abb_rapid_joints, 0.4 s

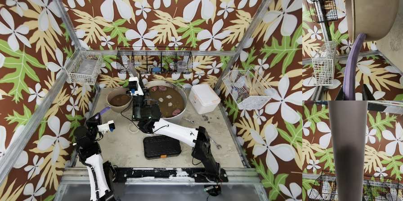R joints 65 122 116 58 53 -54, 332 116 514, 88 2 47, -3 -99 12, 12. L joints 32 39 23 9 30 98, 287 379 244, 99 1 -14, -14 9 -99, 24. Camera -107 60 890, 62 0 -78, 0 -100 0
T_ROB_R: MoveAbsJ [65.1,122.2,116.1,58.5,53.2,-53.6], vmax, fine, tool0;
T_ROB_R: g_MoveTo 12.1;
T_ROB_L: MoveAbsJ [31.9,38.8,22.8,8.8,30.5,98.0], vmax, fine, tool0;
T_ROB_L: g_MoveTo 24.4;

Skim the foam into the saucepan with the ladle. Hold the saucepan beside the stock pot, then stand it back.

T_ROB_R: MoveAbsJ [66.5,123.5,115.7,58.8,51.2,-49.3], vmax, fine, tool0;
T_ROB_R: g_MoveTo 0.0;
T_ROB_L: g_MoveTo 0.0;
